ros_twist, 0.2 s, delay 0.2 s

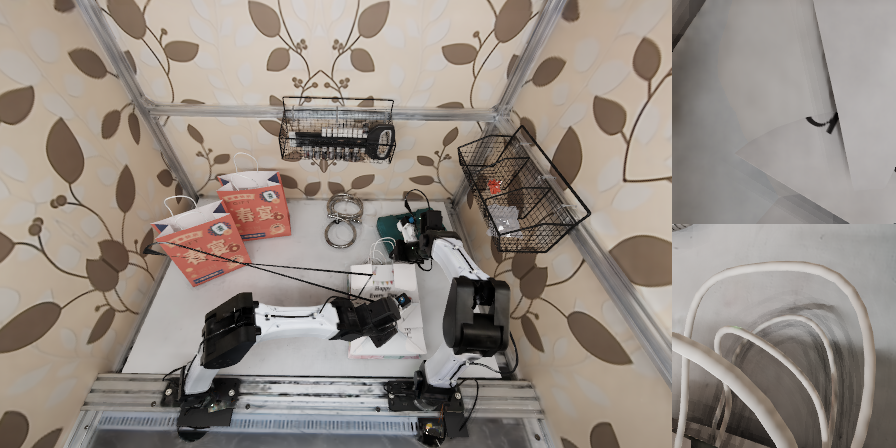R 384 -246 114, 36 46 -81, 15 -89 -43, 3. L 169 -208 81, 29 -52 -80, -86 -51 3, 0. Camera -118 -60 891, 63 0 -77, 1 -100 0

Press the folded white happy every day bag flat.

right_twist: {linear: {x: -0.010, y: 0.001, z: -0.008}, angular: {x: 0.02, y: 0.00, z: 0.01}}
right_gripper: {position: 0.000}
left_twist: {linear: {x: -0.003, y: 0.001, z: -0.015}, angular: {x: 0.00, y: 0.02, z: -0.02}}
left_gripper: {position: 0.000}
